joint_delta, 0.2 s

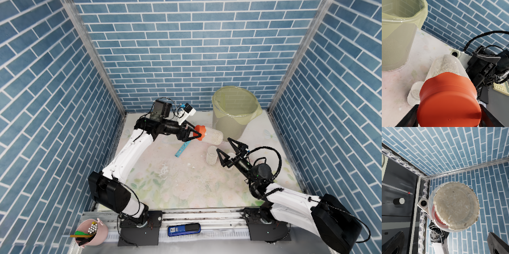R joints 37 58 11 64 -6 111, 248 -102 281, 71 65 28, -2 41 -91, 93. L joints -24 87 89 -44 54 9, 290 27 339, 6 -91 -41, -87 -25 43, 64. Camera -137 54 903, 63 0 -78, -2 -100 -1

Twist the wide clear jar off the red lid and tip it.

R505505497522514513500 L501495493527526502459
